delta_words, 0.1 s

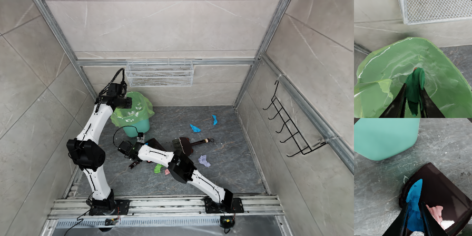R -219 853 439, 0 79 61, 100 -1 1, 22. L -314 630 649, 3 72 70, 100 2 -5, 24. Camera 902, 0 77 64, 100 0 0

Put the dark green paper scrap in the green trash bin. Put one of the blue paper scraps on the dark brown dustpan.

R left 1 down 20 away 6 tipaway 4 cw 3 tipright 1 close 2 L right 5 down 13 away 8 tipnear 1 cw 1 tipright 1 close 1
